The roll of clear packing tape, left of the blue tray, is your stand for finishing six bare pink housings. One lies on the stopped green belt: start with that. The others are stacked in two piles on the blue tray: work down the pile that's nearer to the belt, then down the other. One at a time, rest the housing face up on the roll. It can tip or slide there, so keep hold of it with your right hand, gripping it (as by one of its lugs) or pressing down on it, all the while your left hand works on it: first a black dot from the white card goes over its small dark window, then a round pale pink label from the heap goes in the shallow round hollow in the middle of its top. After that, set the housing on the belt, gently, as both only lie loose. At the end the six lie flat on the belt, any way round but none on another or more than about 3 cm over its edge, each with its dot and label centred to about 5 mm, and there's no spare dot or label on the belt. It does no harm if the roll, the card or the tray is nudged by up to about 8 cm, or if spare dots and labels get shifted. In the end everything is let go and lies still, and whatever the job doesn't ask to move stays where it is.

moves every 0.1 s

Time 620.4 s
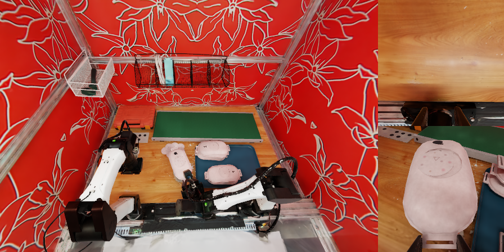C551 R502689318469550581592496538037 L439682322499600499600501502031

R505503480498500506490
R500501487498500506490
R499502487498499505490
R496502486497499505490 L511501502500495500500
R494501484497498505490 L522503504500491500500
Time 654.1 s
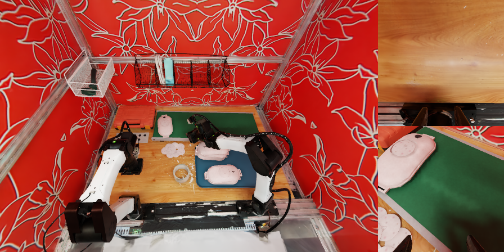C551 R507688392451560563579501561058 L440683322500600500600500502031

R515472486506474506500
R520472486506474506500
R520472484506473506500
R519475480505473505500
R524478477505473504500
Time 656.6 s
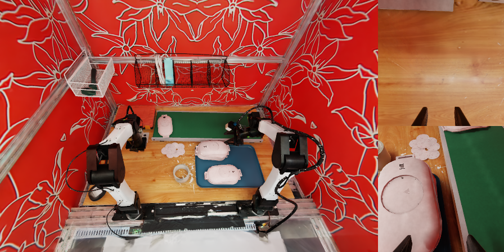C551 R558683376420559512513498599058 L436694361499600506600500504031

R503487485499492508500 L496509536505502501500
R504486484499491508500 L495509538505502501500
R507486485499491508500 L494511546505502501500
R504486486499493508500 L495510537504502500500
R504486484499492508500 L496510536504502500500
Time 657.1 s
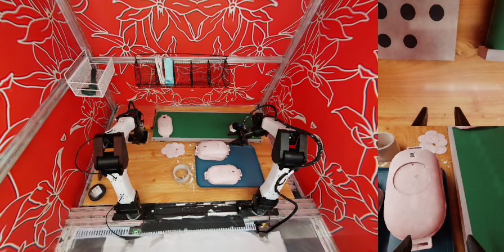C551 R563683374419559505505498600058 L434697376499599511600501504031

R504486484499492508500 L496509537504502500500
R507486485499492508500 L496511543504502501500
R505487485498493507500 L496511535503502501500
R503492485498494507500 L497510529503502501500
R500496486498495506500 L497509524
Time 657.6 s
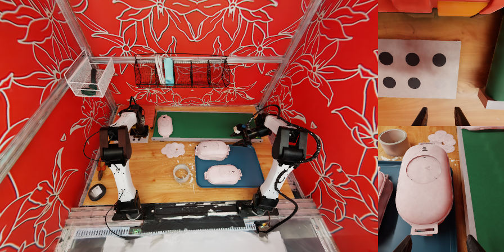C551 R568683372418557500497497600058 L433701389499599514600501504031

R500500487497496506500 L497508524
R500500489497497505500 L497508522
R499499489497497505500 L498509516501502500500
R499497490497498505500 L499508511
R498495490497498505500 L499508508
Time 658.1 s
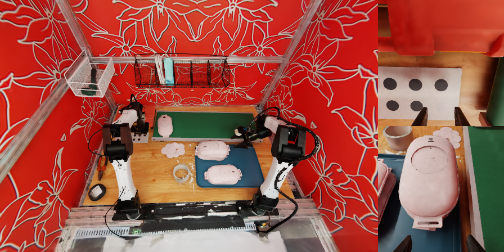C551 R570687371418557497493497600058 L432702396498599517600501504031

R498495491497499505500 L499507510
R497495491497499505500 L499507509
R497495491496499505500 L499508508500502500500
R497494491496499505500 L500508504
R496493491496500505500 L500508502
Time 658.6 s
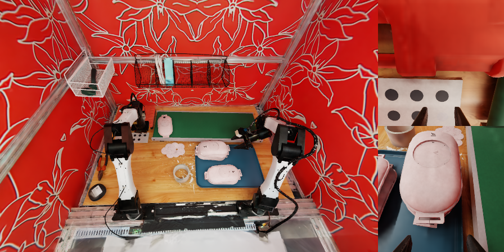C551 R571689371418557495492496600058 L431703400498598518600501504031

R496491491496500505500 L500507502
R495489492496501505500 L500506502
R495489492496501505500 L500506502
R495489492496501505500 L500505502
R495490493497501504500 L501505502
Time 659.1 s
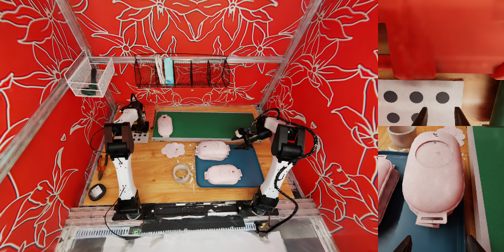C551 R571688370418556494491498600058 L431704400498599517600501503031

R495491495498501504500 L501503502
R496492497499501503500 L501500502
R497494498 L501499502
R498495498
R499497499
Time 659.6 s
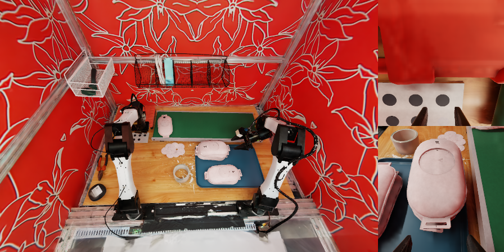C551 R570687369416553493492500600058 L431704400498598517600501502031

R500497500
hold
hold
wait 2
R497506499 L501504499
R494511497 L501509498
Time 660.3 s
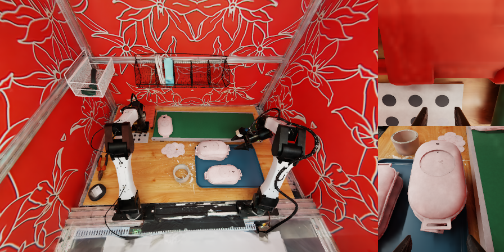C551 R569687368416553494493500600058 L431704400499598518600501502031

R491515497501500498500 L502511498
R491515499 L502513496
R491513502 L502513494
R492511503 L502514493
R494508504 L502513492497500500500
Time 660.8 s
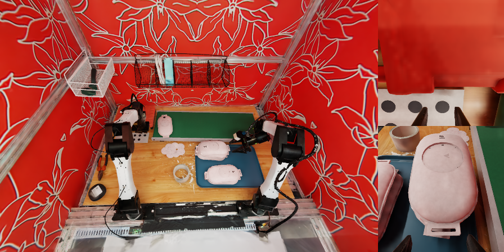C551 R567691366416554494493500600058 L431705401498598520600501502031

R493507503 L502514492497500500500
R492506503 L502515493497500500500
R491506502 L502516493497500500500
R491506503 L502517493497500500500
R493505503 L502514492497500500500
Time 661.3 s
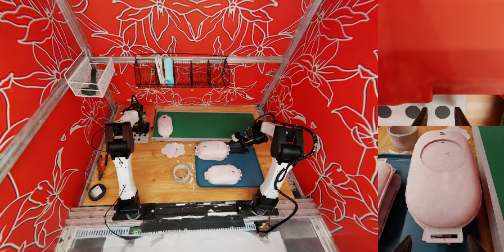C551 R565693366417555494493500600058 L431708401498598520600501502031

R495503504 L502512492497500500500
R496502504 L502509493497500500500
R496502503 L502509493497500500500
R496502503 L502509492497500500500
R496502502 L502508493
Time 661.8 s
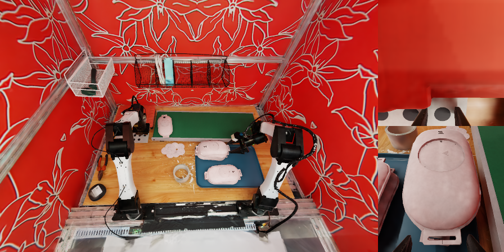C551 R565693367417555495493499600058 L431709400499598519600501502031

R497501502 L502506495
R498501501 L501503497
R499501501500500500466 L500503497499499500481
R500501500500500500466 L500503497499499500481
R500500500500500500482 L501503497498500500490
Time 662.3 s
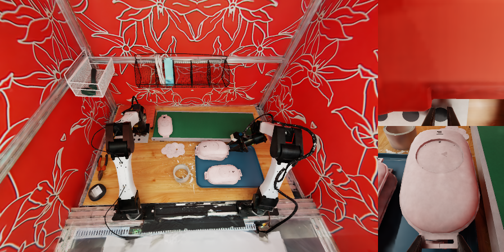C551 R564694367417555495493499600037 L431709400498598519600501502016

R500500499499500500488 L501503496
R500500499499500500488 L500503496
R500500499499500500488 L500503496
L500503496498500500507
L500503496
L500503497
L500503497
L500502497
L500502498
L500502498
L500502498
L500502498
L500502499
L500502499
L500502499
L500502499
L500502499
hold
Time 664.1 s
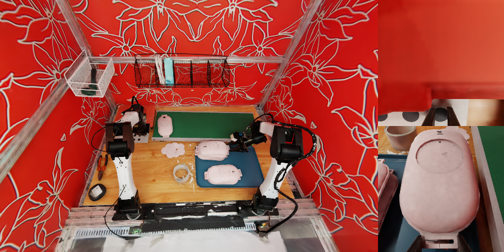C551 R564694367417555494493500600037 L431710400498598519600501502016

hold
L500502499
R499487501501499501490 L500496499
R497474501501499503490 L500491499
R492461498501502504490 L501485498
R487452495502504506490 L501479497
R486453493502505506490 L501477499
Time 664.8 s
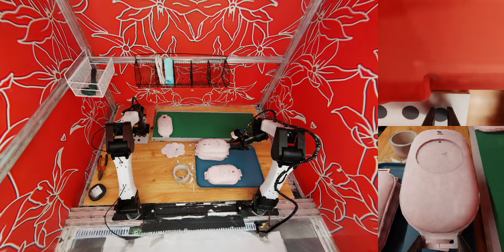C551 R563685366416555495493499600037 L431709398498599515600501502016

R481464490500508507490 L502471498503499500500
R479478486498511507490 L504465498505498500500
R477488485498513505490 L507463494505497500500
R478490491502514504490 L510461487506496500500
R480489498505515504490 L512460485507496500500
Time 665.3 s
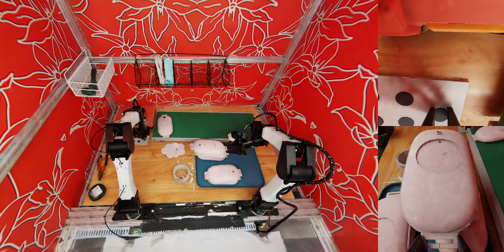C551 R555679356416554502505504600037 L434709390499600506600500504016

R481490502505515505490 L511459487509496500500
R480491503505515505490 L510458492511495501500
R479491502506515504490 L509460493512495501500
R478491500506516503490 L509462493512495501500
R478490501507518502490 L509463493512495501500
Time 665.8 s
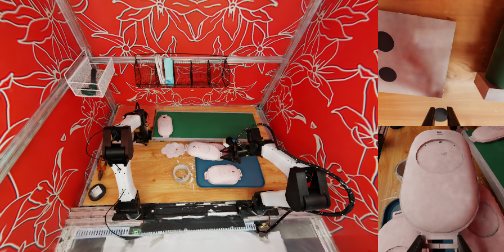C551 R546680347416553513519507598037 L438705378499600502600501509016

R475490501508522501490 L509464494512495501500
R473489501508524501490 L509464494511495501500
R473487503508526502490 L509465494511495500500
R475484508509528503490 L509466492511495500500
R477483512510529504490 L509467490511494500500
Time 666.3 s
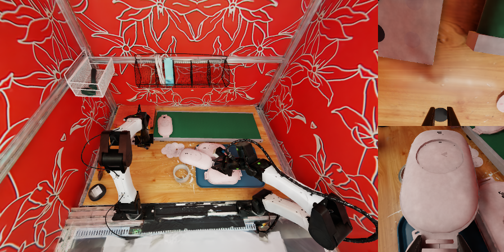C551 R534683334423559525535506593037 L443702370499600500599501513016

R478482514510529505490 L510467489510494500500
R479480516511529506490 L510468490510495500500
R479477516512530507490 L510469489510495500500
R478474515512530509490 L510471488510495500500
R476474514512530510490 L510471487510494500500
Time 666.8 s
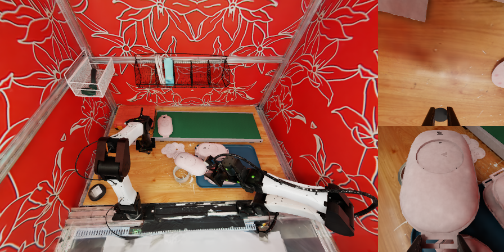C551 R526687326434565539552501585037 L447699360499600498598502518016

R473473512512532511490 L510472488510494500500
R469469511512533513490 L510472488509494500500
R462462508513534516490 L509473488509494500500
R459460507513536519490 L509474488509494500500
R469462511511531519490 L506477493509495500500
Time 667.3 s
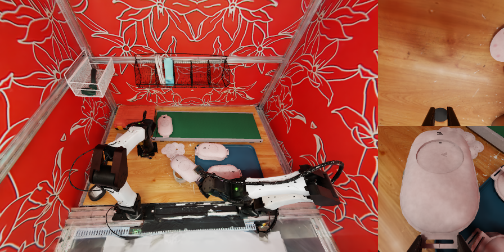C551 R515690318449566556569493572037 L451696350498600497597503523016

R472468508510532518490 L507477493509496499500
R472472502509532516490 L507477491509495499500
R475474503509526514490 L506478495510496499500
R476482500509524514490 L507478493509496499500
R480490502509526513490 L508478492509495499500
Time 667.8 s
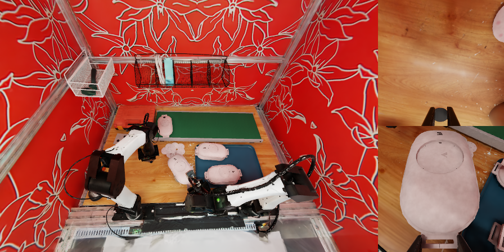C551 R506689314463563568585493552037 L454694344497600495596504526016

R482500503509522511490 L510478486508495499500
R486506502508516511490 L511478484508495498500
R496502507508512511490 L511478483508494498500
R495498509507509511490 L511479483508494498500
R494496507507507510490 L511480484507494497500
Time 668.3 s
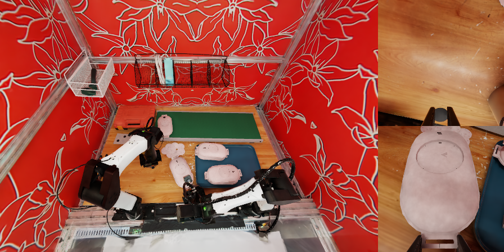C551 R503696311471564572591495541037 L458691334496600494595505529016

R495498506506505508490 L509481486507494497500
R496500506506505507490 L508483490507494497500
R497499506506504505490 L507484495508496497500
R498500506506503504490 L507485497508496496500
R498501505505503504490 L506485499508497496500
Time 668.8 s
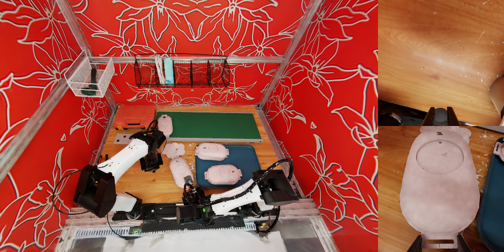C551 R503696311471563572592498539037 L460689329495600493594507533016

R499503505505503503490 L506485498508497496500
R499504504505502503490 L507485498508497496500
R500505504504502502490 L507486497508497495500
R500506503503502502490 L507486498508497495500
R500505503503502502490 L506486500508498495500
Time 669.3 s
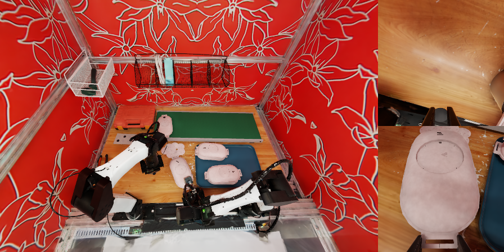C551 R503697311471562573592499538037 L461689326495600492593507535016

R500505503503502501490 L505486503508499495500
R501505504503502501490 L505487505508499495500
R500504504503501501490 L504488506508499495500
R500504504503501502490 L504488506508499495500
R500504504503501501490 L504488506508499495500
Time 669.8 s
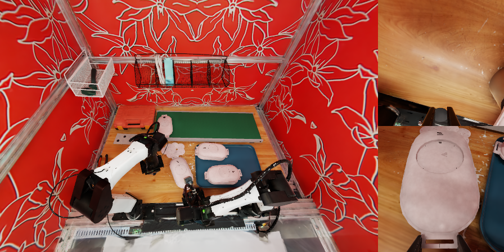C551 R502697311470561574593499538037 L461688325496600493593506536016

R501504503503501501490 L504489506507500496500
R500503503 L504492505505500497500
R501502503 L503495505503500498500
R500501502 L503497505
L503497505
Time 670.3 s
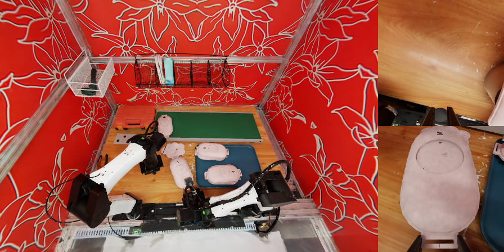C551 R502698310470559575592499538037 L462686326499600497593502536016

L502497505
L502497504
L501498502
hold
hold
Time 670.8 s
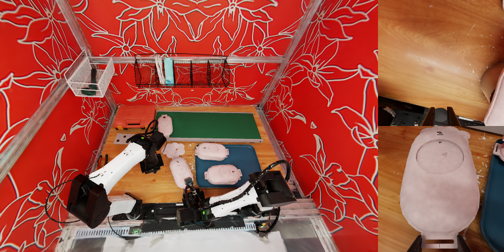C551 R502698311470559575593499538037 L462685327500600498593501536016

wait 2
L509499509
L519498518
L528499527
L531501529
L526502524
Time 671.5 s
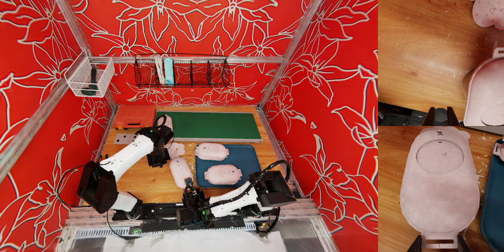C551 R502698311470559575593499538037 L471684335500600499594500535016

L529503521
L532504519
L530506516
L528508511498498502500
L523508506498498502500
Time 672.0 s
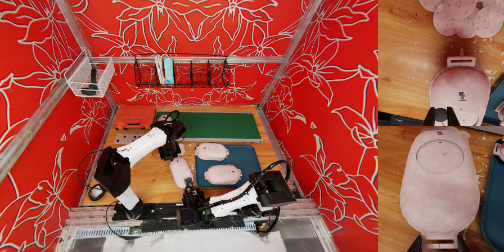C551 R502698311470559575593499538037 L484684343501600500594499535016

L522508503498498502500
L518508502498498502500
L514509501498498502500
L510508501498498502500
L506510501498498502500
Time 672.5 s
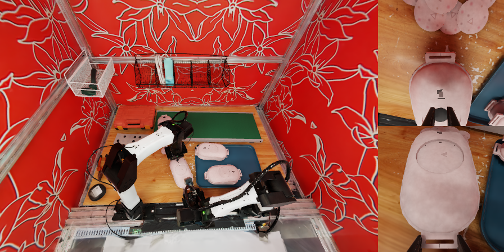C551 R502698311470559575593499538037 L490684344501600500593499536016

L503511501
L501513500
L500513499
L499514498498500503500
L498515497497500503500
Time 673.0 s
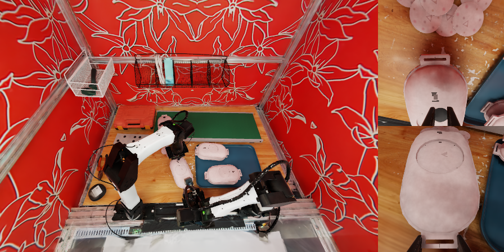C551 R502698311470559575593499538037 L492685345502600501593498537016

L497516496497500503500
L496517495497500504500
L496517494496500504500
L496516495496500504500
L496516495496500504500
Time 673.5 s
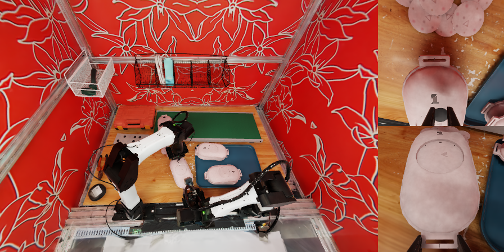C551 R502698311470559575593499538037 L492686345502600501593498536016

L496516495496500504500
L495516494496500504500
L495515494496500504500
L495515494496500504500
L495514494496500504500
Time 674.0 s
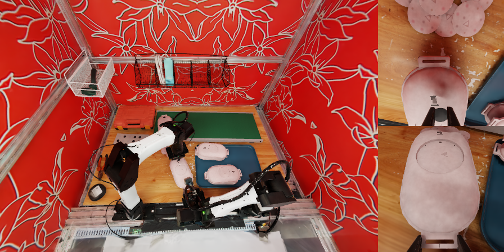C551 R502698311470559575593499538037 L492686345502600501593498536016

L495514494496500504500
L496511495497500503500
L498506497
L499502499
hold
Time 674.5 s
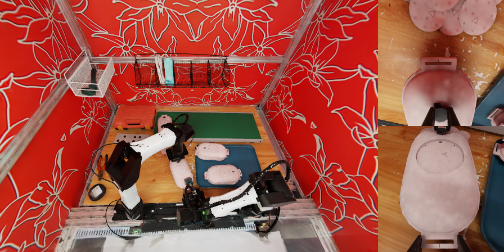C551 R502698311470559575593499538037 L491690344500600498593501536016

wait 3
L498498502
L496496503
L496496503
L497496502
L498496502
L498496502
L498496502
L498496503
L499497503
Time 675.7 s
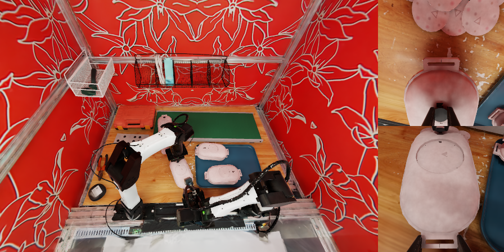C551 R502698311470559575593499538037 L490689344499600498593502537016

L500497502
L501498501
hold
hold
hold
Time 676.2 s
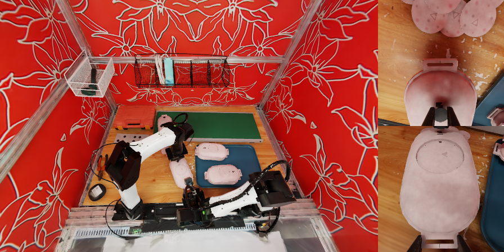C551 R502698311470559575593499538037 L490689344499600498593501536016

hold
L500500500500500500514
L500500500500500500511
L500500500500500500506
hold
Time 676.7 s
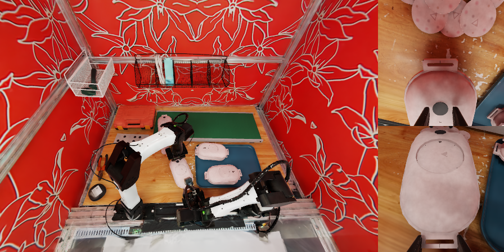C551 R502698311470559575593499538037 L490689344499600498593501536027

hold
hold
L501489504500500500538
L502478508500499500538
L504486522500498501520
L502503531498496502500
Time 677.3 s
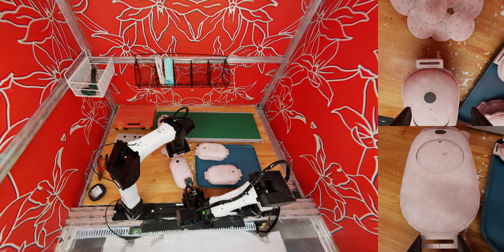C551 R502698311470559575593499538037 L493682350502600502593498537065

L500521535496496504500
L498521522496497504500
L502518524498498502500
L505515527499498501500
L506516533500497501500
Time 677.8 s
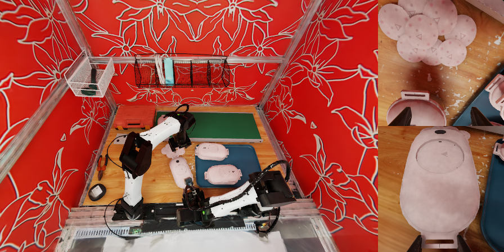C551 R502698311470559575593499538037 L494689362499600499591502542065

L503518527499497501500
L500520517
L500520510
L501519508
L501519507
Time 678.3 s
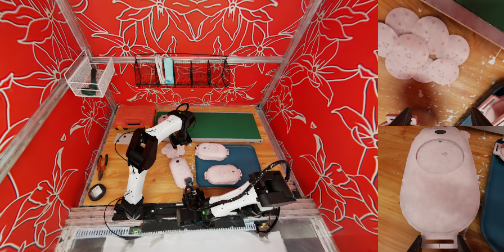C551 R502698311470559575593499538037 L495693367498600499590502543065

L500520506
L500521504499499501500
L499521503
L498522502
L498521501498499501500
